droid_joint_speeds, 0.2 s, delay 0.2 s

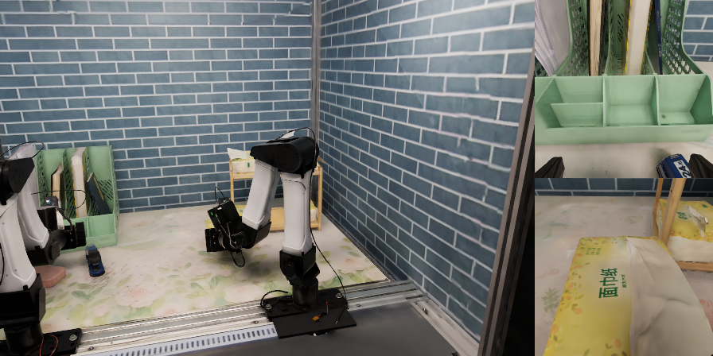R joints 45 91 17 45 40 18, 308 -151 63, 93 2 -37, 3 -100 2, 77. L joints -1 87 13 62 -5 -2, 367 314 105, 97 7 -22, 7 -100 1, 93. Camera -765 -41 581, 93 -21 -30, -23 -97 -1

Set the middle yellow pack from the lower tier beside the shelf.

[0.05, 0.29, 0.02, 0.31, 0.00, 0.01, 0.42, 0.00, 0.00, 0.00, 0.00, 0.00, 0.00, 0.00]
